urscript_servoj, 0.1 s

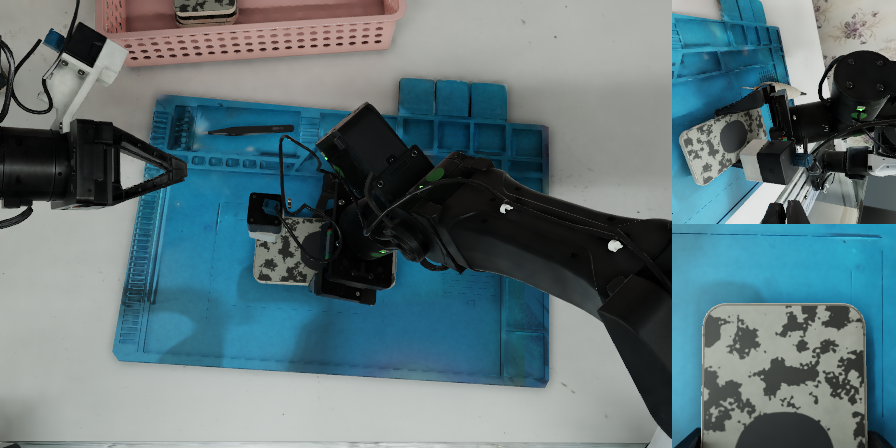R joints 42 106 59 -21 -18 -39, 248 6 31, 6 47 -88, 100 -7 2, 71. L joints -6 79 55 -40 59 -10, 268 133 199, 14 -87 -47, -25 -49 84, 0. Camera -5 -6 859, 32 0 -95, 0 -100 0
servoj([0.7410, 1.8560, 1.0379, -0.3692, -0.3165, -0.6776]) # right
rq_move(48) # right
servoj([-0.0976, 1.3734, 0.9514, -0.7018, 1.0328, -0.1831]) # left
rq_move(255) # left

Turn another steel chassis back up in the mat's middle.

servoj([0.7458, 1.8419, 1.0356, -0.4222, -0.3213, -0.6725]) # right
rq_move(14) # right
servoj([-0.1346, 1.4484, 0.9470, -0.7594, 0.9727, -0.1440]) # left
